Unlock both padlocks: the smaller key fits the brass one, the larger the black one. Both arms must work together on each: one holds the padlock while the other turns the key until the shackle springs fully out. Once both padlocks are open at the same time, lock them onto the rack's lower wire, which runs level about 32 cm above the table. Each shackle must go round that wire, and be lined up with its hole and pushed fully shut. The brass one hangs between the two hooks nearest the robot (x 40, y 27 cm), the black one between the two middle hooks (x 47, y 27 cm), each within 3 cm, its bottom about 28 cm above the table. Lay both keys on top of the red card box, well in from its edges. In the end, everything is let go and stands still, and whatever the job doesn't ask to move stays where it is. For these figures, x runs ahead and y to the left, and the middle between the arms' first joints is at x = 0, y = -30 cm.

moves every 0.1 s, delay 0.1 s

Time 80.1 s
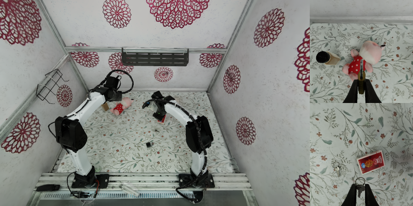C549 R508692377491595530559481578013 L434670403490576564599508507011

R500517499487516505490 L456442534533479501490
R496514497488512505490 L464444531531482500490
R495513490489507504490 L473447528528486499490
R496515491488509504490 L469445525529484500490
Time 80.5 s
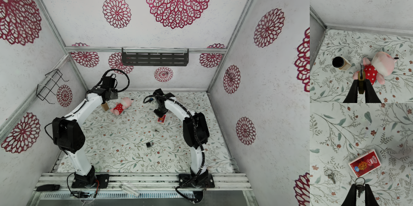C549 R510695382494596527572486568013 L426668407478568570597511520011

R497516498487514505490 L460443524532480501490
R496516498488512505490 L462445522530481500490
R499519499487515505490 L456441520533479501490
R499519498486517505490 L453438518535477501490
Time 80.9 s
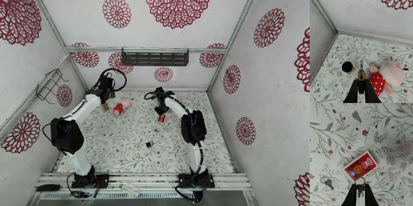C549 R512697387496597525582489557013 L419666409468561573594511532011

R499520505487521505490 L447437513537474502490
R497518497488515505490 L457440513533479501490
R499519495487516504490 L456439509534478501490
R499519497486518504490 L455439505535477501490
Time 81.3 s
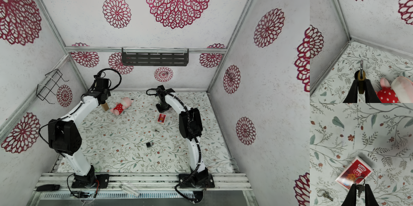C549 R514700394498598522592493540013 L408663411454550573587510548011

R499520505486521505490 L449439499537474502490
R502523505485523505490 L445439494538472502490
R504525501484524505490 L445438490539471502490
R499520491485517504490 L447439485540471502490
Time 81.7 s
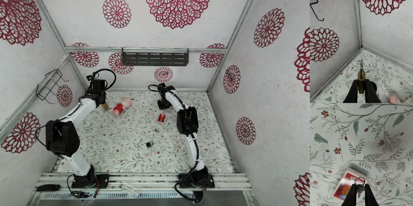C549 R516704404499598519598497518013 L397660410439538570577506564011

R493514482487509504490 L448440481540471502490
R488510475488503503490 L450443476540471502490
R486507477490499503490 L451445472540470502490
R485506479491498504490 L454449468540470502490
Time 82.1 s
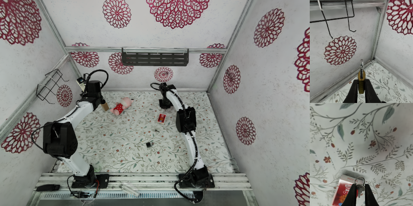C549 R518706406501599514600498505013 L384656407423524560561497579011

R485506481492497504490 L456452464540471502490
R487506484493498503490 L460455462539472502490
R490505488495498502490 L465458463537475502490
R492505492496498501490 L471459467534478501490
